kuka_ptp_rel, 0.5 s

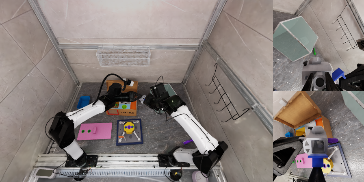R joints 32 73 81 -56 -1 55, 286 -123 303, 55 37 -75, -22 -80 -55, 0. L joints -37 97 74 3 34 -42, 341 -76 288, 27 -92 -27, -50 -38 78, 20. Camera -131 -48 905, 65 -1 -76, 0 -100 1

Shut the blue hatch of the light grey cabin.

R: PTP_REL {A1 -3.16, A2 2.96, A3 2.62, A4 -0.05, A5 -2.25, A6 -2.40}
R: GRIP(0.6)
L: PTP_REL {A1 0.00, A2 0.01, A3 0.00, A4 0.04, A5 -0.21, A6 0.00}
L: GRIP(0.0)
